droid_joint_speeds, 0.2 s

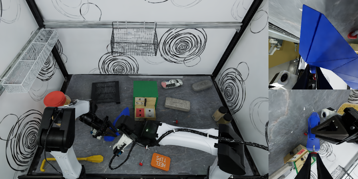R joints 67 102 77 -29 19 -92, 223 102 155, 52 40 -76, 28 76 59, 15. L joints -4 103 58 -69 57 -73, 219 150 106, -28 -82 -50, 96 -22 -17, 16. Camera -117 58 861, 64 -1 -76, 0 -100 1

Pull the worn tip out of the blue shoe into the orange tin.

[0.00, -0.01, -0.01, 0.02, 0.01, 0.00, 1.00, -0.01, -0.01, 0.01, -0.02, -0.04, 0.01, 1.00]
